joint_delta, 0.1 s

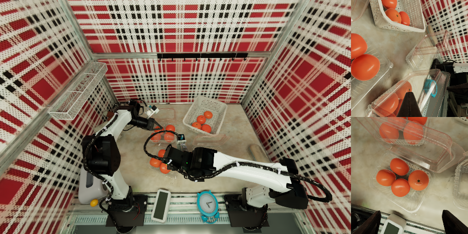R joints 73 94 86 -59 22 63, 166 43 206, 46 24 -85, 15 -97 -19, 83. L joints -3 106 88 -66 59 23, 352 144 205, 0 -86 -51, -49 -44 75, 0. Camera -51 54 796, 64 0 -77, -1 -100 0

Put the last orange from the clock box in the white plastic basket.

R512543463592508538501
